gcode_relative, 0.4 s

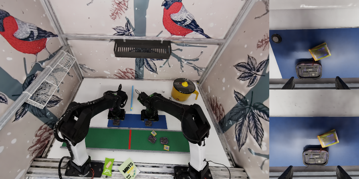R 296 -65 50, -1 -1 -100, 0 -100 1, 64. L 296 154 48, 0 0 -100, -2 -100 0, 63. Camera -82 29 809, 66 2 -75, 4 -100 1

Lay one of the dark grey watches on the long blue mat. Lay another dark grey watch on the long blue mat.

T1 G91 G1 X-20.6 Y-40.3 Z4.4 A0.0 B0.0 C-0.1 S64.0
T2 G91 G1 X-22.4 Y-45.1 Z1.5 A0.0 B0.2 C-5.4 S63.7
